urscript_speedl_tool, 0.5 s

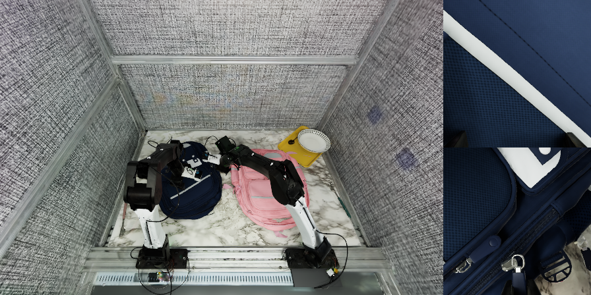R -24 837 557, -43 86 27, 20 -20 96, 11. L -185 840 465, 21 97 -7, -20 -3 -98, 76. Camera 886, 0 77 64, 100 0 0

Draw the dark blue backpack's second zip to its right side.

speedl(in_tool([0.025, 0.040, 0.029, -0.06, 0.10, -0.01]), a=5) # right
rq_move(255) # right
speedl(in_tool([0.000, 0.000, 0.000, 0.00, 0.00, -0.01]), a=5) # left
rq_move(43) # left
